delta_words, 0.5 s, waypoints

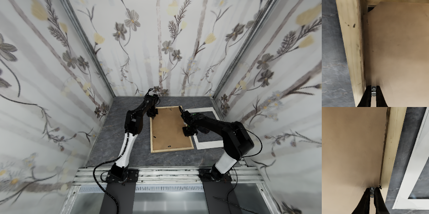R 228 763 327, 4 100 -3, 99 -4 14, 8. L -69 778 510, 2 100 -3, 99 -1 13, 8. Camera 802, 1 77 63, 100 -1 0

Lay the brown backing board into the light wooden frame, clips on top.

R left 2 down 3 away 1 tipleft 1 close 8 L left 2 up 2 away 1 tipaway 1 close 8
